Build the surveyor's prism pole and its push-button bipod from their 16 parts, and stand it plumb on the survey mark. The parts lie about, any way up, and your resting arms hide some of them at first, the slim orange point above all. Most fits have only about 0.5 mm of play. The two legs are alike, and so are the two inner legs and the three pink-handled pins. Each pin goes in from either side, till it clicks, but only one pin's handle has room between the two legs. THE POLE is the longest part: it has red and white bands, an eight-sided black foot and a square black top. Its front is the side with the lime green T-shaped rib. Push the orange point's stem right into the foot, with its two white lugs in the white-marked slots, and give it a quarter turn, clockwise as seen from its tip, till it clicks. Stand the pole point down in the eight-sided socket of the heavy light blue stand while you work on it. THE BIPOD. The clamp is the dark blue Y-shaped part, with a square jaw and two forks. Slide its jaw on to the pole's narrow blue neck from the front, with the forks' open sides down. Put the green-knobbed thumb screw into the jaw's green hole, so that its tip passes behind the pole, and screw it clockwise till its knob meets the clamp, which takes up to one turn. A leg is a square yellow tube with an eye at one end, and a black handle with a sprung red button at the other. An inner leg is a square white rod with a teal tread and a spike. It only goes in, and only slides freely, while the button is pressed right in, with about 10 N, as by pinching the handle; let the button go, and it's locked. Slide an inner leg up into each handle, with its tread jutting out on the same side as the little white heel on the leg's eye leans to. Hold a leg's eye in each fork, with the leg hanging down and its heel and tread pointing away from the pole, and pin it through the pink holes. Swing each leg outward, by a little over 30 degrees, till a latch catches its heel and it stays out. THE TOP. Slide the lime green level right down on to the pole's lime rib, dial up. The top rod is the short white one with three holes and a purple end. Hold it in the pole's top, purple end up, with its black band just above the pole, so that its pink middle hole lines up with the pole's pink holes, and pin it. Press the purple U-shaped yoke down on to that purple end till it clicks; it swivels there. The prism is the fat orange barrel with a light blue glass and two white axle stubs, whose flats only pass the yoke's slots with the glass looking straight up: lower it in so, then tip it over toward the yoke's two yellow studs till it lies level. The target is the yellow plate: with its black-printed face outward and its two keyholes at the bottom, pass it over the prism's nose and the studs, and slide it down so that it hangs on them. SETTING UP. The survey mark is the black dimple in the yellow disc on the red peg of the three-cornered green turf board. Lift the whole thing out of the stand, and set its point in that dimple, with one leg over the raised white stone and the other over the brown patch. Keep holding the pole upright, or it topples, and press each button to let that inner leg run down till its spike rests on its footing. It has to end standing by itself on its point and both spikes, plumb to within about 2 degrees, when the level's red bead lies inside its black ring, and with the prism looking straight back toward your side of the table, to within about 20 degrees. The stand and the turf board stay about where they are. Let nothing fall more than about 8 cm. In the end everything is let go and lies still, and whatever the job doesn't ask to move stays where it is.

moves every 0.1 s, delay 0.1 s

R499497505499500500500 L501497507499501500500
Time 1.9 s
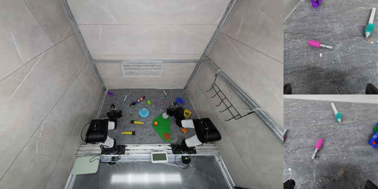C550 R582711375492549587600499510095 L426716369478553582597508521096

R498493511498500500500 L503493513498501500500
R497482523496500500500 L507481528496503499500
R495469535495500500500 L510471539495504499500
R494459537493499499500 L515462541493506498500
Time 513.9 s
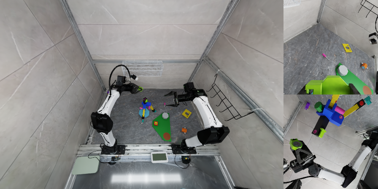C550 R548644353412545514509544411078 L498642385588537530543466416049

L500502502
L500502502
L500502502
L500502502
L500502502
L500502502
L500502502
L500502502
L500501502
L500501501
L500501501
hold
L503491495494496497490
L506484490488493495490
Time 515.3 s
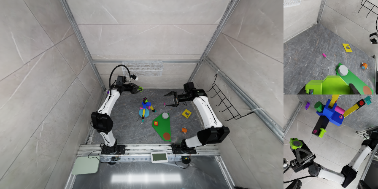C550 R548644353412545514509544411078 L498643385588537530543464417049

L509476486483489493490
L510469481481487491490
L508461478482486490490
L505455477482485489490
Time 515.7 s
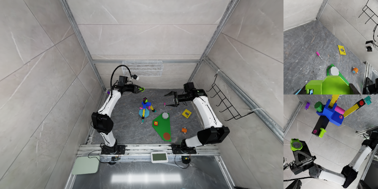C550 R548644353412545514509544411078 L502641383588538530547448429049

L504455478482485488490
L505458480482485488490
L505458481482485487490
L505455481483485486490
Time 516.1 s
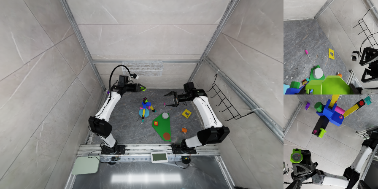C550 R548644353412545514509544411078 L505634378587536533549430448049

L504452481484485485490
L504449480485485485490
L503449480485485484490
L503450480485486483490
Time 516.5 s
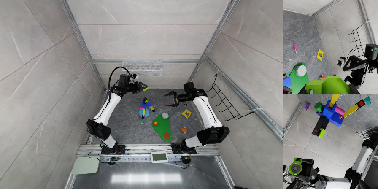C550 R548644353412545514509544411078 L509626372587534537545415473049

L502452480484486483490
L502452481484486482490
L503455481487487483490
L502458481489488483490
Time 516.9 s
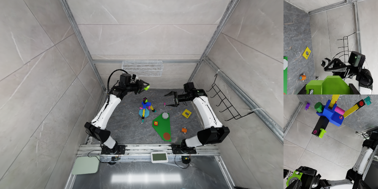C550 R548644353412545514509544411078 L512619368586530540535406496049

L506470484497489485490
L509482487504490487490
L514500490512491490490
L516507495518491491490
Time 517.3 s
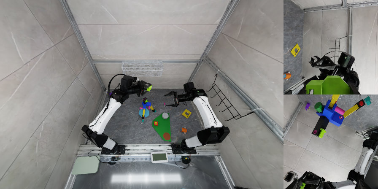C550 R548644353412545514509544411078 L517619363586525544527404503049

L517507497523490490490
L517501498527490488490
L516493497529489486490
L514487498530489484490
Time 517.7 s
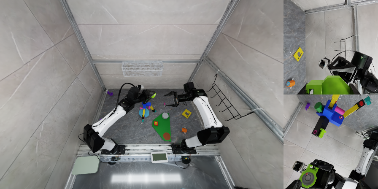C550 R548644353412545514509544411078 L527637360585519549526404493049

L513484498530489483490
L512484498529489482490
L513489500526489483490
L512494500522489484490
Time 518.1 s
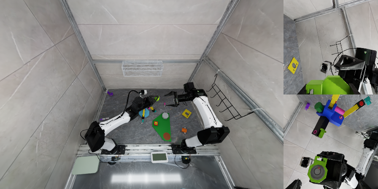C550 R548644353412545514509544411078 L534644358583500556517405475049

L507489501518490485490
L502483500516491486490
L499480500514491486490
L499483499513492488490
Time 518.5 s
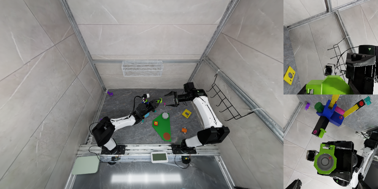C550 R548644353412545514509544411078 L538649358580490559513407466049

L499488499510493490490
L498490499508494492490
L497488499507495493490
L497489499507496493490
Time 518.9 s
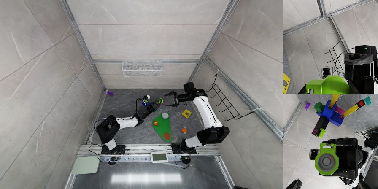C550 R548644353412545514509544411078 L540649357577480561508408461049

L498492498506496494490
L499496498505496494490
L499496498505496495490
L497493499504496496490
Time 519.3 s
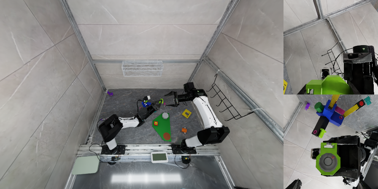C550 R548644353412545514509544411078 L542650357575476561505409458049

L495490500504497496490
L494489500504497497490
L495490499503497497490
L495492500503497498490
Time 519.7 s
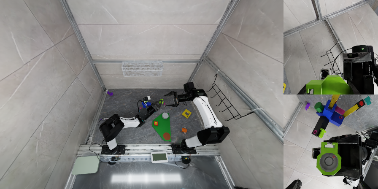C550 R548644353412545514509544411078 L541650357574474562505410457049

L496493500502498498490
L497495499
L498496499
L499497499
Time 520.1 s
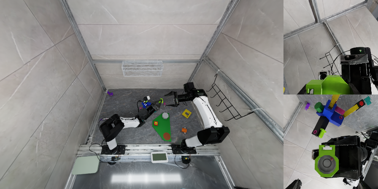C550 R548644353412545514509544411078 L540649357573472563504410456049

L500497499
L500498499
L500497499
L500498499
L500498499
L500498499
L499498500
L499498500
L499498500
L499498500
L499498500
L499498500
L499498500
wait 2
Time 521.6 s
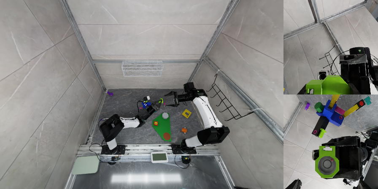C550 R548644353412545514509544411078 L540648357573472563504411455049

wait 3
R496502501
R493503502
R488506503
R485507503
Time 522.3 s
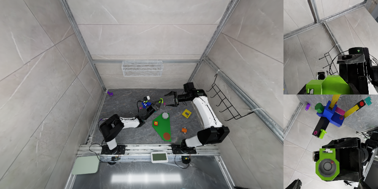C550 R548645354412545514508543410078 L540648357573472563504411455049

R486505502
R488502503501499500500
R490500504
R489501504
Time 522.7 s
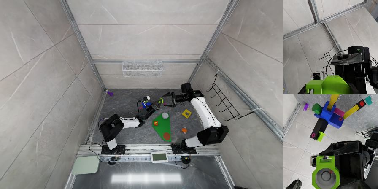C550 R544647354412545513509542410078 L540648357573472563504411455049

R489503504
R489505504
R490506504
R491505504
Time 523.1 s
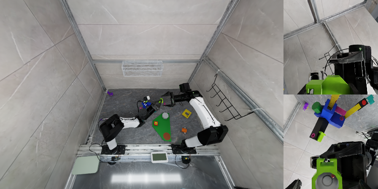C550 R542648355412545512509542410078 L540648357573472563504411455049

R493503503
R495501503
R496500502
R497500501
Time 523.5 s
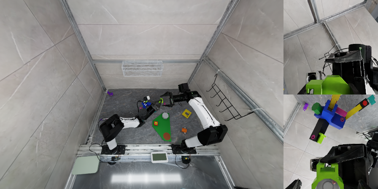C550 R541648355412545513509542410078 L540648357573472563504411455049

R496500501
R496500501
R497501501
hold
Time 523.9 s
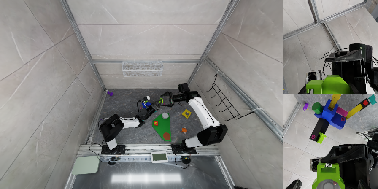C550 R540648355412545513509543410078 L540648357573472563504411455049

hold
hold
hold
hold
